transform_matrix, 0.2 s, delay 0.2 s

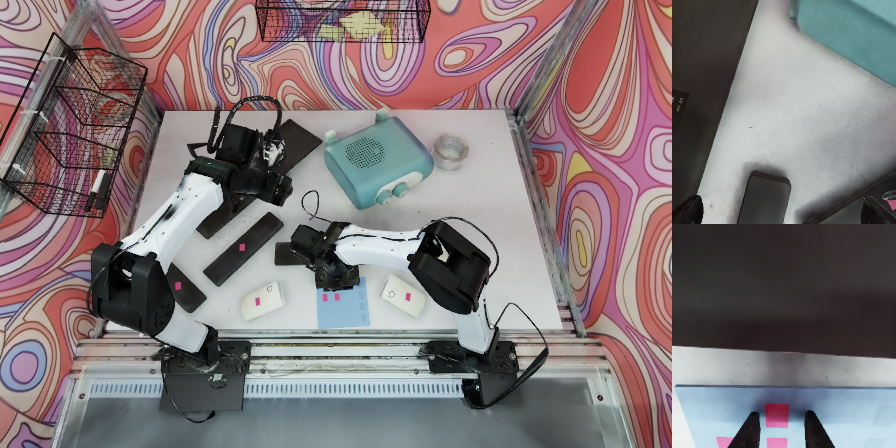R 170 3 15, -2 -2 -100, 8 -100 1, 25. L 370 155 170, 46 -29 -84, -46 -89 6, 86. Camera -142 -2 945, 46 1 -89, 0 -100 -1
right matrix: 0.997 0.079 -0.020 0.170 0.079 -0.997 -0.016 0.003 -0.021 0.014 -1.000 0.015; gripper: 0.025
left matrix: 0.760 -0.458 0.461 0.370 -0.356 -0.887 -0.293 0.155 0.543 0.059 -0.838 0.170; gripper: 0.086

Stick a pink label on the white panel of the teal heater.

right matrix: 0.997 0.078 -0.014 0.171 0.078 -0.997 -0.006 0.005 -0.014 0.005 -1.000 0.014; gripper: 0.015
left matrix: 0.760 -0.458 0.462 0.369 -0.356 -0.887 -0.293 0.155 0.544 0.058 -0.837 0.171
